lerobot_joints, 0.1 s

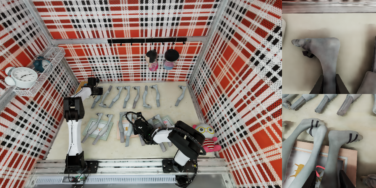R joints 53 91 29 21 17 30, 267 -38 45, 67 40 -63, 34 -91 -22, 41. L joints 2 143 115 -27 2 2, 617 316 18, 57 -1 -82, -2 -100 0, 17. Camera -128 -83 876, 64 1 -77, -1 -100 -2
{"right_j1.pos": 53.0, "right_j2.pos": 91.3, "right_j3.pos": 29.0, "right_j4.pos": 21.2, "right_j5.pos": 16.7, "right_j6.pos": 30.0, "right_grip.pos": 43, "left_j1.pos": 1.8, "left_j2.pos": 143.2, "left_j3.pos": 114.9, "left_j4.pos": -26.9, "left_j5.pos": 1.7, "left_j6.pos": 1.7, "left_grip.pos": 18}

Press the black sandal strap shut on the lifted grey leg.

{"right_j1.pos": 53.1, "right_j2.pos": 89.2, "right_j3.pos": 29.2, "right_j4.pos": 16.0, "right_j5.pos": 16.6, "right_j6.pos": 30.1, "right_grip.pos": 44, "left_j1.pos": 1.8, "left_j2.pos": 143.2, "left_j3.pos": 114.9, "left_j4.pos": -26.9, "left_j5.pos": 1.7, "left_j6.pos": 1.7, "left_grip.pos": 0}
